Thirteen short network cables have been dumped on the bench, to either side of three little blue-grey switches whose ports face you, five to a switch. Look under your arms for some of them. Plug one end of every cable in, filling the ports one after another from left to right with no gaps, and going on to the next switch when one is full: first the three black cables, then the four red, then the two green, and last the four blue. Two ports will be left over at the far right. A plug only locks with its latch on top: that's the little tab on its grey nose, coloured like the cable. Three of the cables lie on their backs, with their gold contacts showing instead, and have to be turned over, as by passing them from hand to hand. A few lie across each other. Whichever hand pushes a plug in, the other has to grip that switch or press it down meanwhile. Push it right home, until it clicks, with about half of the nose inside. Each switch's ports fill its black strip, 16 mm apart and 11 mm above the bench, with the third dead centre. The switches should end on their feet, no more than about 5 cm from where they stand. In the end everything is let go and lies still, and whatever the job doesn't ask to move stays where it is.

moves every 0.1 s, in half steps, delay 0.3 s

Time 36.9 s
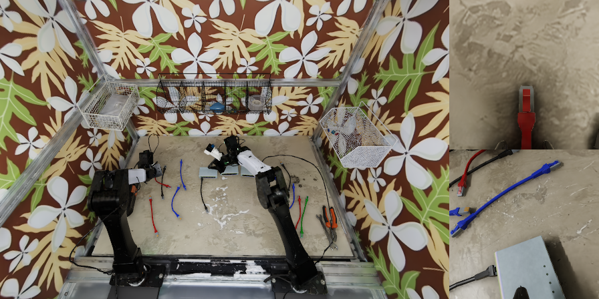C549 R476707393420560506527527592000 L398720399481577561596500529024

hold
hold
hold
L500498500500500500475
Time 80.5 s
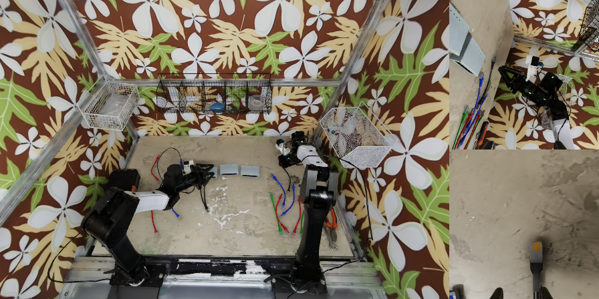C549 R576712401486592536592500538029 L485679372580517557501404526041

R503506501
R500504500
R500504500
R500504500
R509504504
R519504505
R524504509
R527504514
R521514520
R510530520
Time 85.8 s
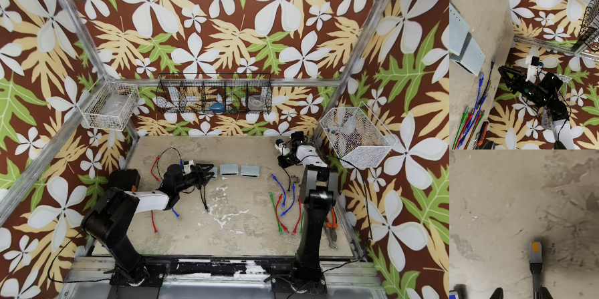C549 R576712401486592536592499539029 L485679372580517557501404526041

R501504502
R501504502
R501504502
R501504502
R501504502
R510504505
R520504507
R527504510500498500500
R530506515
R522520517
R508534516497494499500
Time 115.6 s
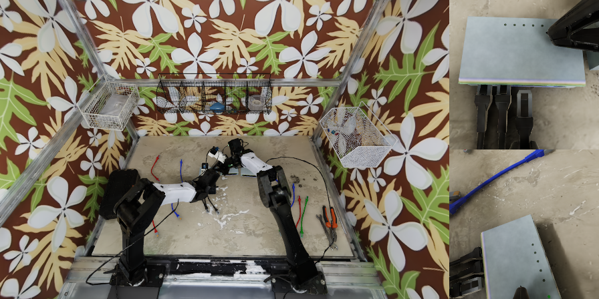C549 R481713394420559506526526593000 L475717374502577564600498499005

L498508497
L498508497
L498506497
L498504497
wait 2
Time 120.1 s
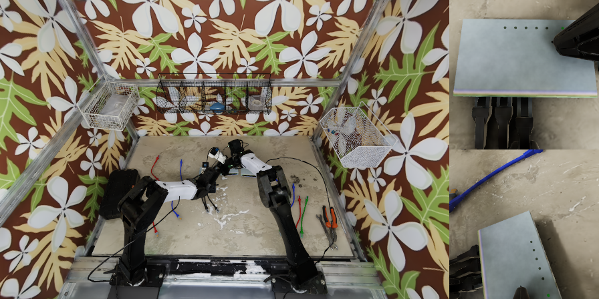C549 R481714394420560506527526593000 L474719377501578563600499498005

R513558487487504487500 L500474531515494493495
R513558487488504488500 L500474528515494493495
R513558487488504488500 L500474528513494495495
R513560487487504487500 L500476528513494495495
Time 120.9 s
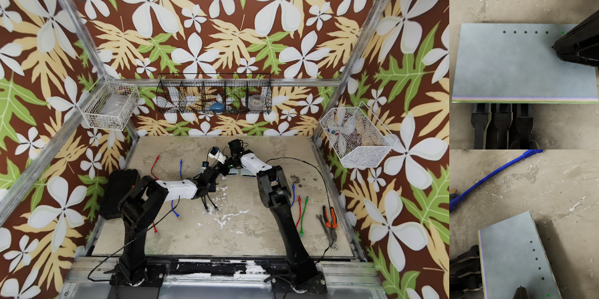C549 R481714394420560506527526593000 L474719378502578563600499498005

R506532494494502494500 L504490511506498499495
R506526494495500496500 L504492507
R504522495498500497500 L504494502503498501495
R502518496 L505498501
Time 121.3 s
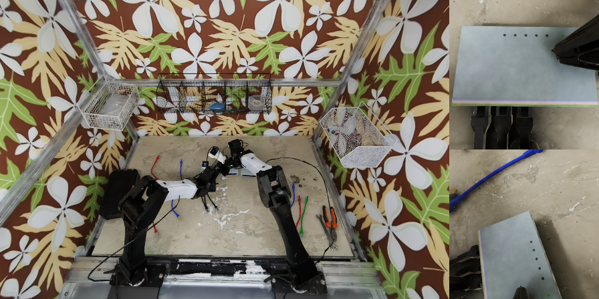C549 R481714394420560506527526593000 L475719378502578563600499498005

R502518496 L504498500
R502518496 L505496501
R502518496 L504496502
R502518496 L504496502
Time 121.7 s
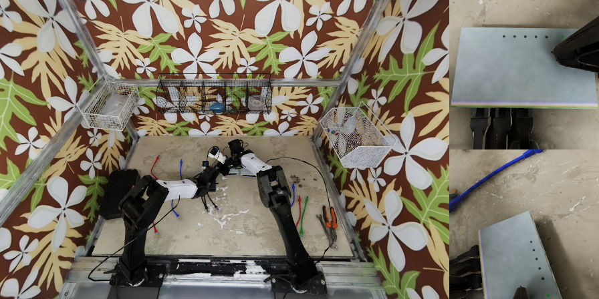C549 R481714394420560506527526593000 L475719378502578563600499498005

R502518496 L504496502
R502518496 L504496502
R502518496 L499496503
R502520496 L500496504
R502518496 L499496503
R502518496 L499496503
R502518496 L499496503
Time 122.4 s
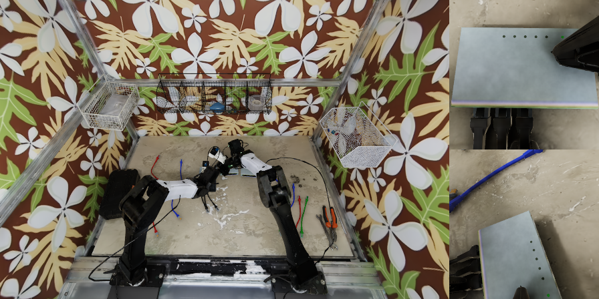C549 R481714394420560506527526593000 L475719378501577563600500498005

R502518496 L499496503
R502518496 L499498503
R502518496 L500500500500502500495
R502518496 L502502499
R505512497499500498500 L503502498499502498514
R506506499 L503502498499502498507
R504482500505498504500 L502500496497502499505
R502458499509496507500 L502502492
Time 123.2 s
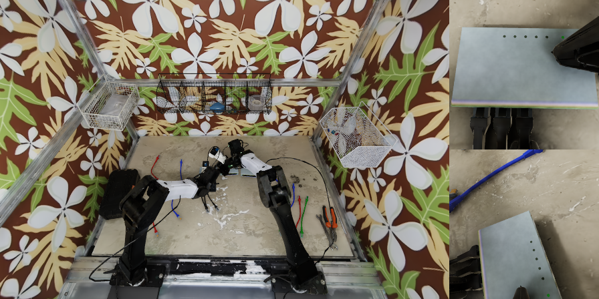C549 R481714394420560506527526593000 L475719378501577564600500499006

R498438501512496512500 L499488487494504501500
R497418502514494512500 L497474483492504502500
R497418502514494512500 L495454473492504502500
R497414502514494512500 L494432466492504502500
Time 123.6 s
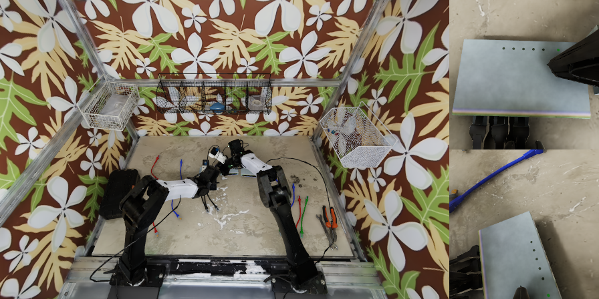C549 R481714394420559507527526593000 L475717380501575566600499500013

R495416503514494512500 L474434476493504500500
R496416505517494513500 L457452486493506500500
R494416506517494513500 L433484498492510502512
R494416506517494513500 L417508505487514505512
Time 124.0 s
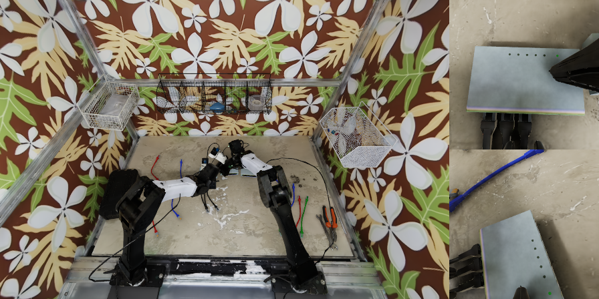C549 R481714393420559506527526593000 L475711380500575566600499501013

R493416509517494513500 L415518506487518505507
R492416507517494513500 L429510510489522502500
R492418510517494513500 L439502511492526498500
R489426509517494513500 L441496514493528497500
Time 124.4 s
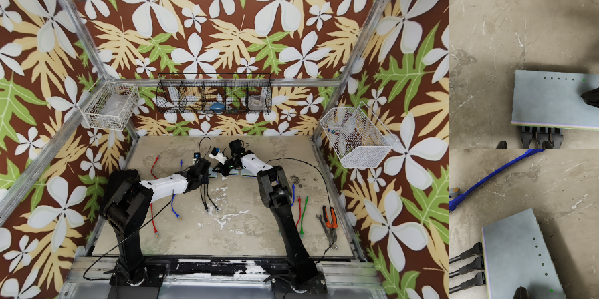C549 R482714393420560506527527592000 L463706384498574567600500503024

R490450506512494512500 L464496505493526497500
R491478505507496508500 L464498503493526497500
R495498503 L461500505493526497500
R499504505502500499500 L451500511495528496500
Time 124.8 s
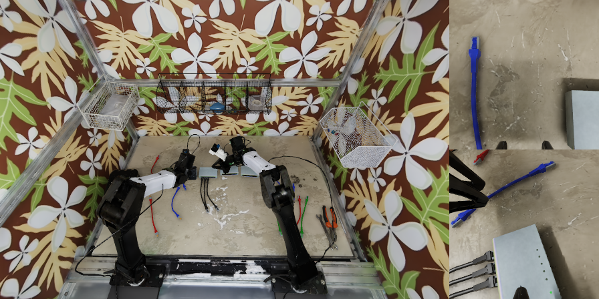C549 R481705394418556508525523594000 L449707390498576566600501501024

R500506504 L462498506495524496500
R503508505500502496500 L463498508495524496500
R505510504496502493500 L465500512495526496500
R507514503495502491500 L457498521497528495500
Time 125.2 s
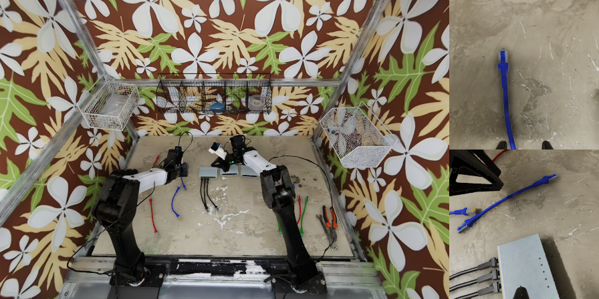C549 R481703394416554508523521595000 L438707394500576565600502498024

R507520500494502490500 L466502518497524495500
R512534497489502486500 L465510516494524494500
R514542496487502482500 L467516515492526495500
R517548497486502480500 L461514521492528495500
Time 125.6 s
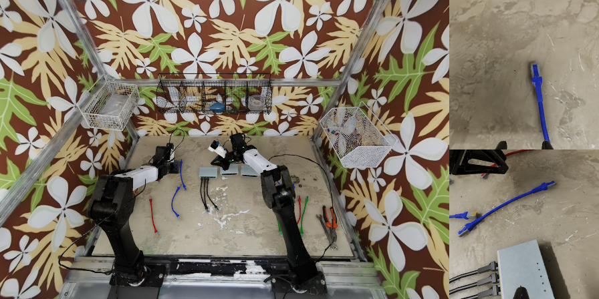C549 R480700395416553509522519596000 L427705398502575566600503495024

R516556495484504481500 L471514510492524495500
R518564491481504481500 L467516508490524495500
R521566492480504479500 L467518508489526493500
R520562495482504478500 L458518516489528493500
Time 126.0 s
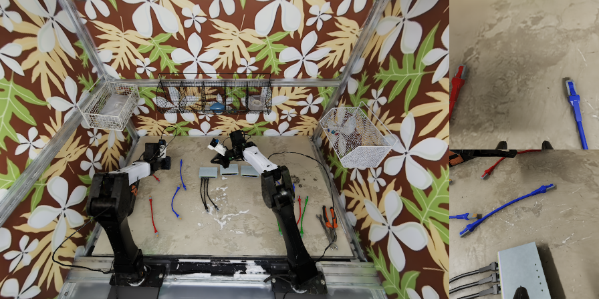C549 R481698395417556508522519596000 L417705405503574567600504492024

R519558493484504481500 L473520505489526493500
R518556491484504481500 L474522499489524493500
R518556491484502481500 L485524498489526493500
R515554493487502482500 L488522503490526492500
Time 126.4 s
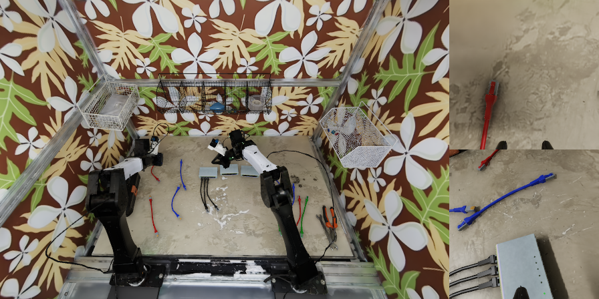C549 R482699395420560506523521595000 L406704410505574567599504488024

R516554492485502483500 L491520501489524490500
R515556491485504483500 L498520492489520490500
R514556492486504485500 L507526489491520489500
R514554492487504487500 L515530486491520489500
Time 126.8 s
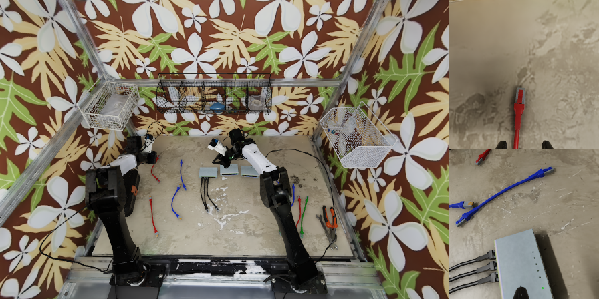C549 R482700396422562506524521595000 L399705414506574567599506485024

R512552493488502488500 L516534488491518489500
R510550494489502490500 L513530490491518489500
R510550494489502490500 L513526490494516490500
R508544493489502490500 L517520490494516490500
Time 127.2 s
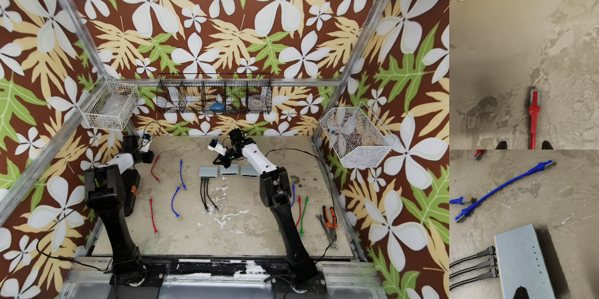C549 R483701395424565505525522594000 L394706415508575566598506482024

R507528496493502492500 L522524487494516490500
R503510498 L525526487496516489500
R500496500 L525524487496514489500
R498492501 L525520487496514489500
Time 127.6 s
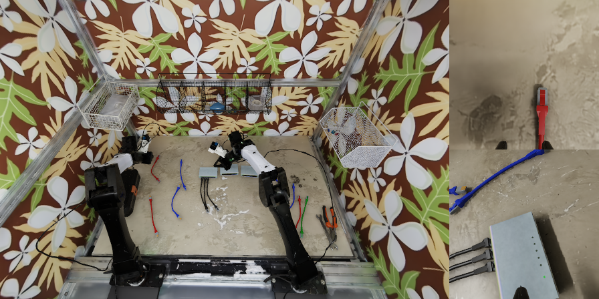C549 R484707394426568502526525593000 L392709416508576565598505482024

R498492501 L525520487496514489500
R498492501 L527520486496514489500
R498492501 L525518487496514489500
R498492501 L524518486496514489500
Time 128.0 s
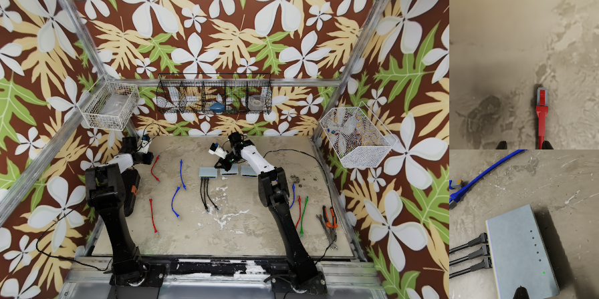C549 R485708394428569502527526593000 L392709416508576565598505481024

R498492501 L522518487494512490500
R498492501 L518516487495510491500
R498492501 L515514486494506494500
R498492501 L509512488495504496500
R498492501 L504508491
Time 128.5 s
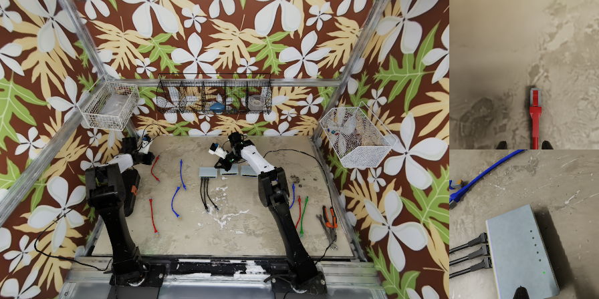C549 R485708394428569502527526593000 L394710416513575565597503477024

R498492501 L501502495
R498494501
R500494500
R500494500
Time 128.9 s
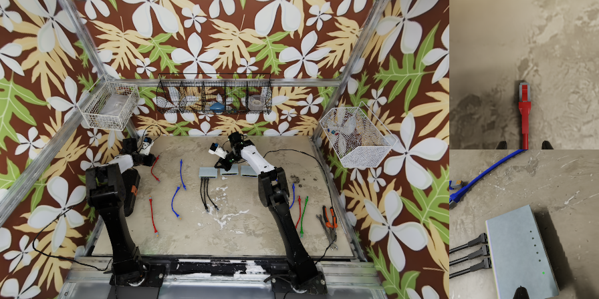C549 R485708394427569502527526593000 L396712414517576563597500475024

R500494500 L498496501
R499494498 L498496501
R499494498 L498496501
R499494498 L498496501
R499494498 L498496501
R499496498 L498496501
L498496501
L498496501
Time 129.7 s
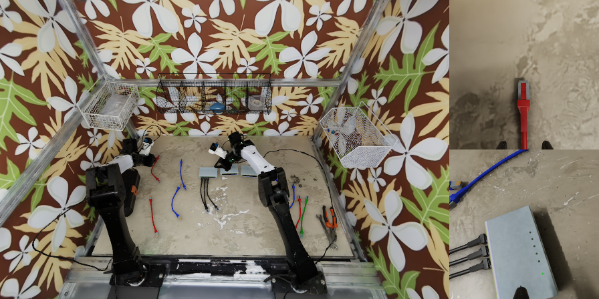C549 R485708394427569502527525593000 L396712414517576562597499474024

L498496501
L498496501
L498496501
L498496501
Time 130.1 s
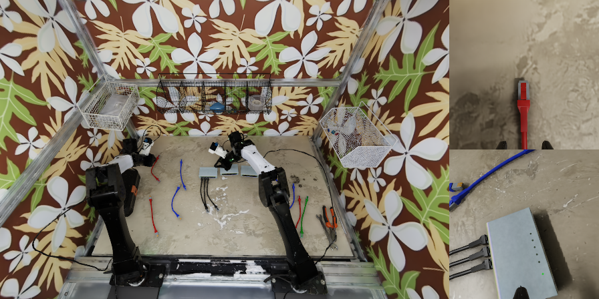C549 R485707394427569503527525593000 L396712414517577562597500475024

hold
L502500503
L508502505
L509514511500498500500
L509524515
L507524515
L508530516
L510528520
L509526523
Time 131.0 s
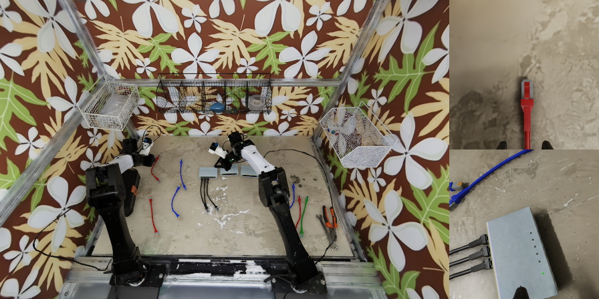C549 R485707394427569503527525593000 L395713414515577562597500476024

L509524523
L508520525
L508514525507500500500
L508512528507500500500
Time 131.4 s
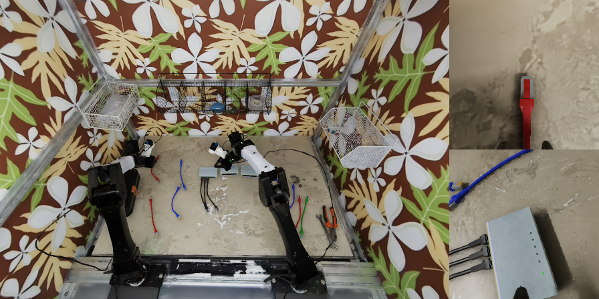C549 R485707394427569503527525593000 L395717414515578561597500476024

L508508525507500500500
L508508521
L507504519
L507502519
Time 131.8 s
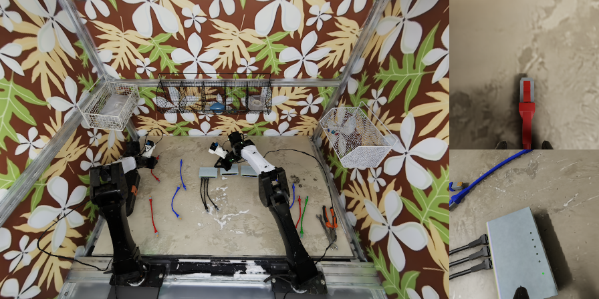C549 R485707394427569503527525593000 L396719415515578561597500476024

L506504517
L506504517
L507504515
L504500511
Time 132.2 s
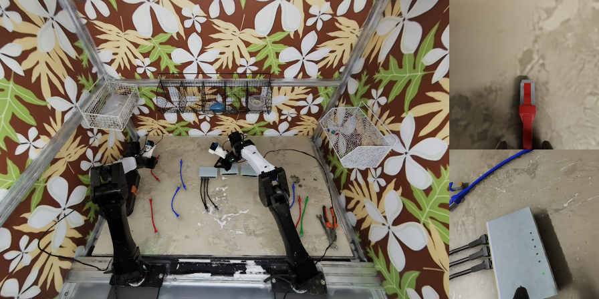C549 R485707394427569503527525593000 L396720415515577562597500476024

L501498506
hold
hold
hold
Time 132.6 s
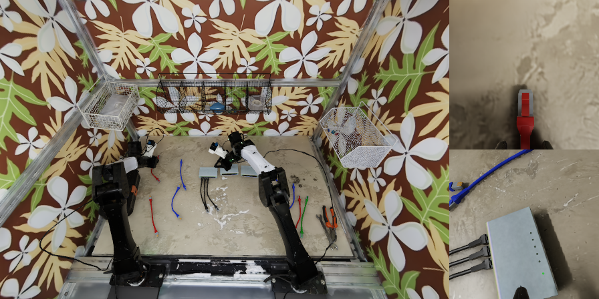C549 R485707394427569503527525593000 L396720417515576563597500476024

L500500500497500499475
L499500498497500499475
L499500498497500499491
L500504493497500499495
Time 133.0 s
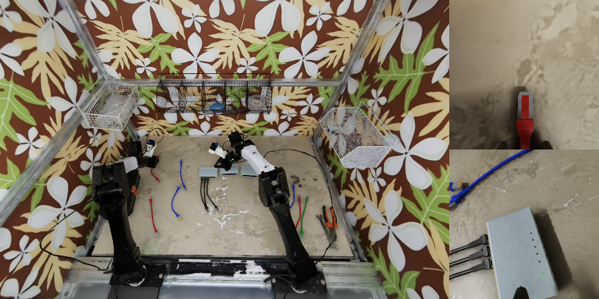C549 R485707394427569502527525593000 L396720418515576563597501476016

L500504493497500499495
L501504495497500499495
L502496492
L503488489
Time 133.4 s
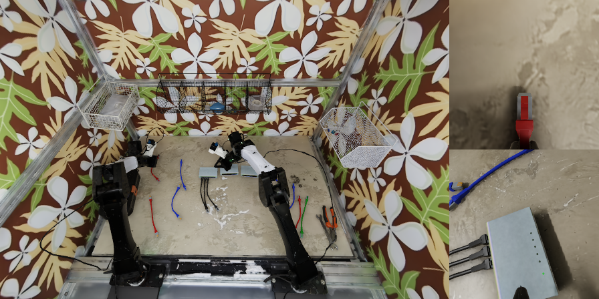C549 R485707394427569502527525593000 L396720418515576563597501476005

R500504500 L508460481
R500508500 L512432469
R500508500 L514424468
R500510500 L520402467
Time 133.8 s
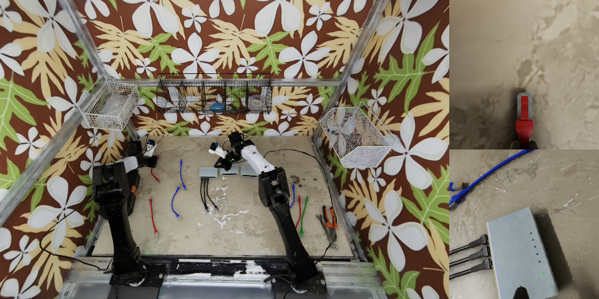C549 R485707394427569502527525593000 L396720418515577563597500476005

R501508502 L524396467505500501495
R501510502 L530398456
R501508502 L522424466
R498508501 L529432462503498501495
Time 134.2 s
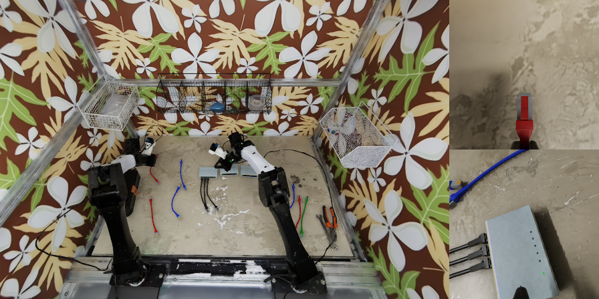C549 R485708394427569502527525593000 L398712414515577562597500476005

R498510501 L538438454
R500512500 L548434443500496500495
R501512502 L540430458
R501510502 L541428459505494501495
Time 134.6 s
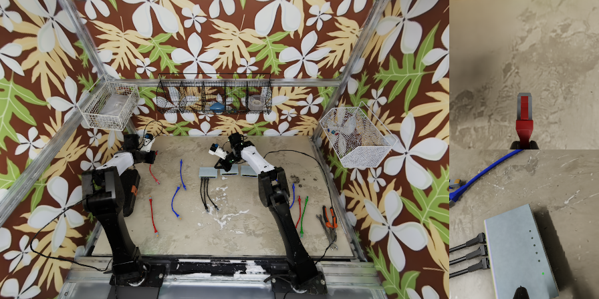C549 R485709394427568502527525593000 L402701409515577562597500476005

R499508503 L544438453504492500495
R498512501 L554444442502492499495
R500512500 L546450452502494499495
R500514500 L546454456504492500495
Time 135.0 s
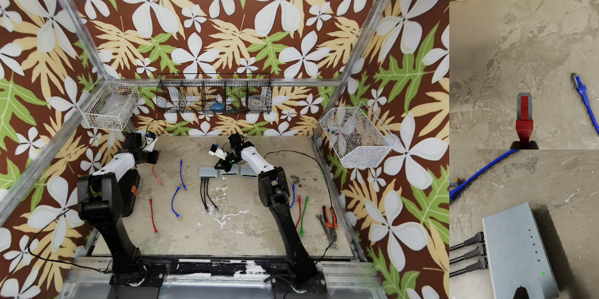C549 R485710394427568502527525593000 L409693403515577563597500477005

R500514500 L548462452504490500495
R500514500 L559468443503490501495
R500516500 L550468456504492500495
R500514500 L548470460507490500495
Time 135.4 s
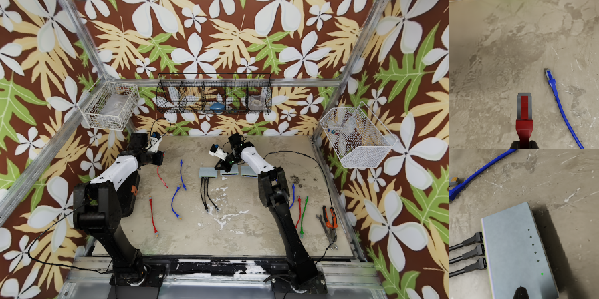C549 R485710394427568503527525593000 L418687397515577563598499478005

R500512500 L549480457507488500495
R500514500 L557486452504486500495
R500514500 L545480466507490500495
R502514499 L543474470509488499495
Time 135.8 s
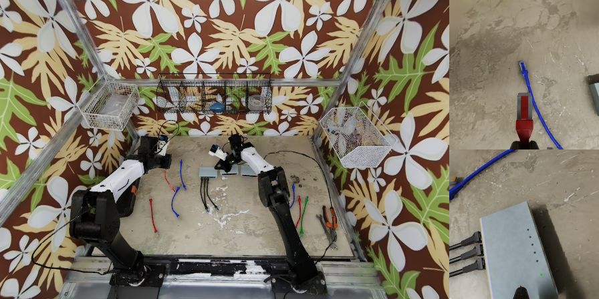C549 R485711394427568503527525593000 L429685390515577562598499478005

R502512499 L544478464509486499495
R502512499 L555482455509484499495
R499512498 L544482464509488499495
R501512497 L539480465509486499495
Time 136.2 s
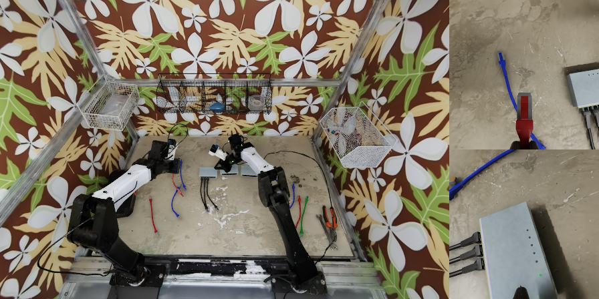C549 R485711394427568503527524593000 L439685383512577562598499481005

R501512497 L539480465509484499495
R502510499 L550482456509484499495
R500508500 L540484462506488499495
L534486463506486499495
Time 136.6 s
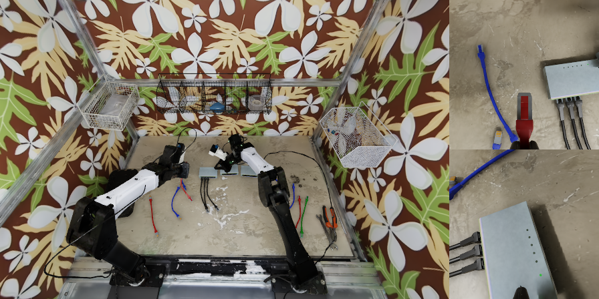C549 R485711394427568503527524593000 L450685377511577563599499484005

L534486463506484499495
R498494501 L546484456507482500495
R498494501 L539484465506488499495
R501494502 L536488471506484499495
